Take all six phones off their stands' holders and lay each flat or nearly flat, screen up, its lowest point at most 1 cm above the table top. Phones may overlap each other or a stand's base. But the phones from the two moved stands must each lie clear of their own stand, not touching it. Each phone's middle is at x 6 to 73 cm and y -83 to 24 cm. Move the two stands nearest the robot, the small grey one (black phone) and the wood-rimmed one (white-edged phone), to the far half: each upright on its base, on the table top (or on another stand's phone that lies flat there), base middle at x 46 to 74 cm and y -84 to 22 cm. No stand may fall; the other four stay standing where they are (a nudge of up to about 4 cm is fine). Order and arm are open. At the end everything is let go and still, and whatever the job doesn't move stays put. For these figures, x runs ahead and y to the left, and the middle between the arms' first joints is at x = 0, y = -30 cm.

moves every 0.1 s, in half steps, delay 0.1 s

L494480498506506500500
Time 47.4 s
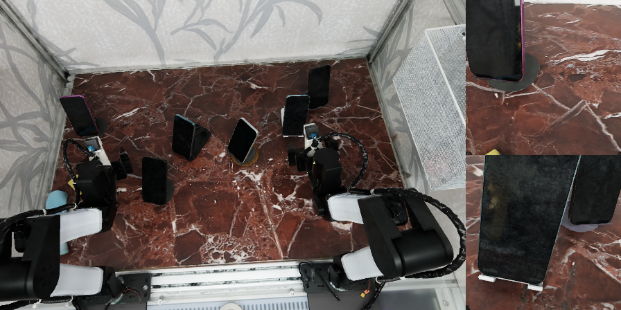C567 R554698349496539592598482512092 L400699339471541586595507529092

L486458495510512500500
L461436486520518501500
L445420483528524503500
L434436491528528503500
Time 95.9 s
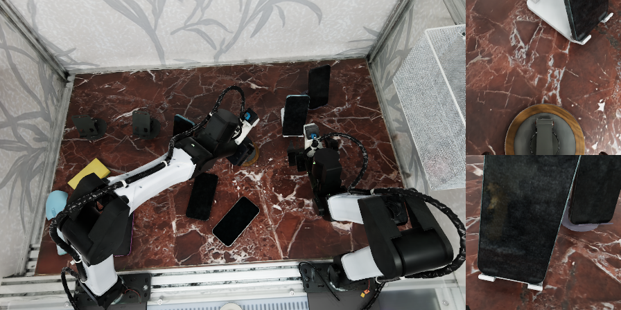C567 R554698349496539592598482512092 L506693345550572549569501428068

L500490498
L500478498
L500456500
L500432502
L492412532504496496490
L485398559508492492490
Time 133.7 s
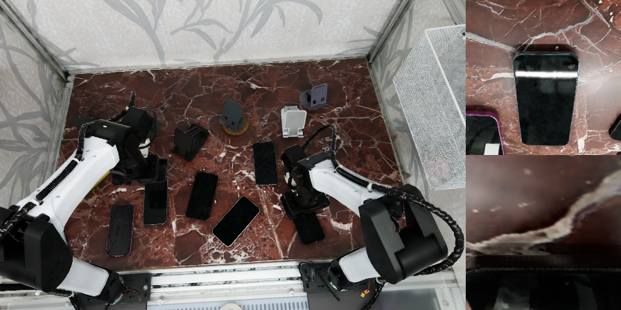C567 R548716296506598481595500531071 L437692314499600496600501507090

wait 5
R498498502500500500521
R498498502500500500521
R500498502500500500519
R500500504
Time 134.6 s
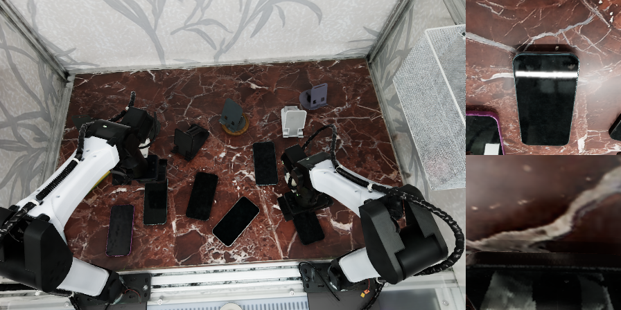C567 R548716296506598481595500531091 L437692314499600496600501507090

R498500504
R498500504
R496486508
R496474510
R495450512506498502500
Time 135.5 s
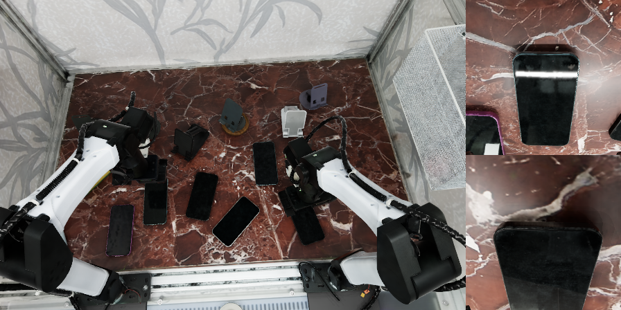C567 R547703299503599489595501531091 L437692314499600496600501507090

R502430496512500503500
R502452492506500500500
R502466494506500498500
R500482500
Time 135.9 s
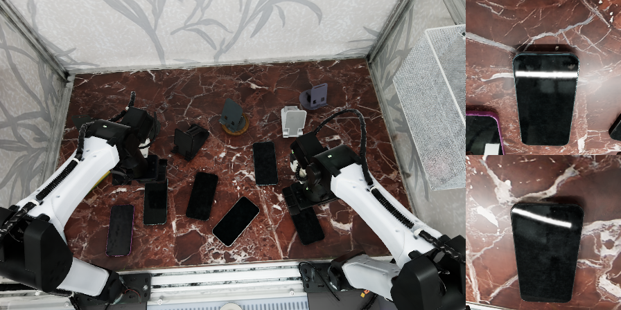C567 R547693298500600495595501531091 L437692314499600496600501507090

R500492504
R498494506
R498496510
R498496510
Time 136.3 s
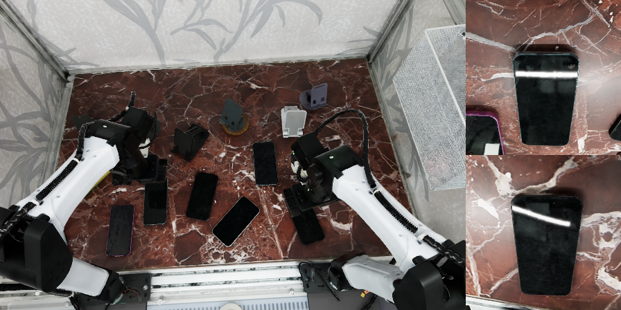C567 R548693297501600494595501531091 L437692314499600496600501507090

R498496510
R496496510
R496496508
R498498506
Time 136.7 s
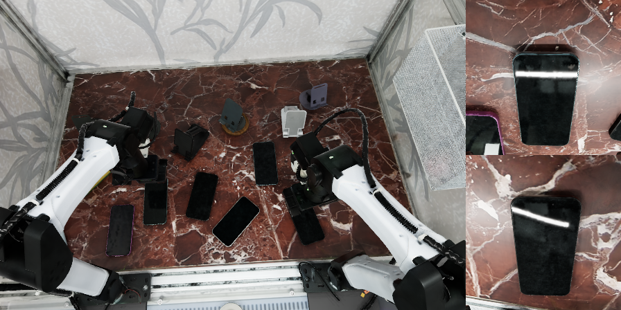C567 R547692298502600495595500531091 L437692314499600496600501507090

hold
hold
hold
hold
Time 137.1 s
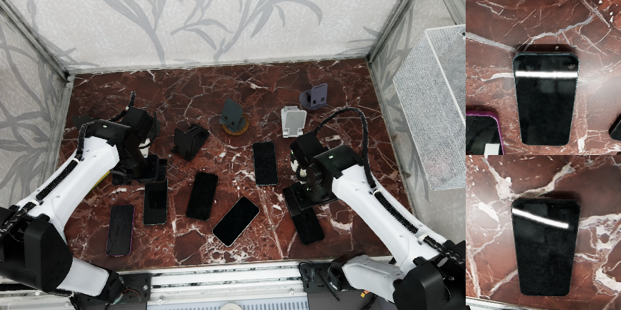C567 R547692298502600496595500531091 L437692314499600496600501507090

hold
hold
hold
hold
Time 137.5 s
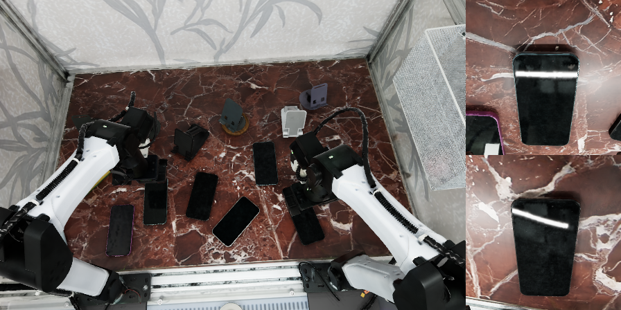C567 R547692298502600496595500531091 L437692314499600496600501507090

hold
hold
hold
hold
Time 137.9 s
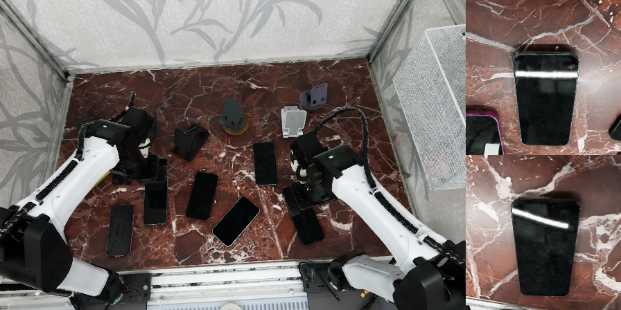C567 R547692298502600496595500531091 L437692314499600496600501507090

done
